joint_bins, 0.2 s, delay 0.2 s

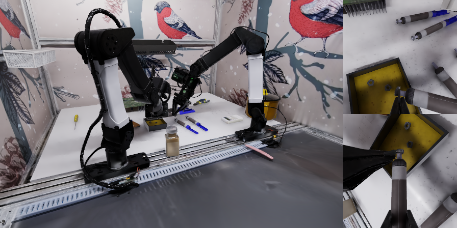R joints 41 99 61 -32 -27 9, 228 -2 75, -7 56 -83, 60 -64 -48, 18. L joints -51 83 26 16 -18 -22, 257 71 62, 69 -35 -64, -39 -92 8, 3. Camera -511 336 390, 85 -37 -37, -40 -92 0

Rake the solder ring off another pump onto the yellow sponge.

128 128 128 128 128 128 0 132 128 128 128 127 130 0
